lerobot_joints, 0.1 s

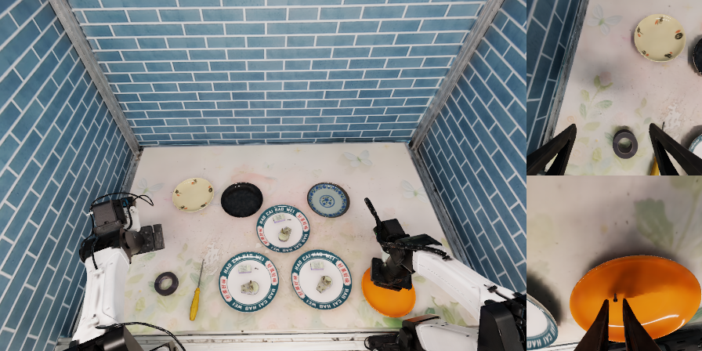R joints 7 70 34 -53 0 27, 165 -286 26, 0 0 -100, -35 -94 0, 16. L joints 17 76 58 -42 5 8, 318 388 144, 49 7 -87, 13 -99 -1, 93. Camera -78 74 899, 61 -5 -79, -10 -99 -1
{"right_j1.pos": 7.0, "right_j2.pos": 70.5, "right_j3.pos": 34.0, "right_j4.pos": -53.2, "right_j5.pos": 0.1, "right_j6.pos": 27.2, "right_grip.pos": 18, "left_j1.pos": 17.3, "left_j2.pos": 76.2, "left_j3.pos": 57.7, "left_j4.pos": -41.6, "left_j5.pos": 4.6, "left_j6.pos": 8.3, "left_grip.pos": 100}

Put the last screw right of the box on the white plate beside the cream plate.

{"right_j1.pos": 7.5, "right_j2.pos": 71.7, "right_j3.pos": 32.8, "right_j4.pos": -51.1, "right_j5.pos": 0.4, "right_j6.pos": 27.7, "right_grip.pos": 18, "left_j1.pos": 17.3, "left_j2.pos": 76.2, "left_j3.pos": 57.7, "left_j4.pos": -41.6, "left_j5.pos": 4.6, "left_j6.pos": 8.3, "left_grip.pos": 100}
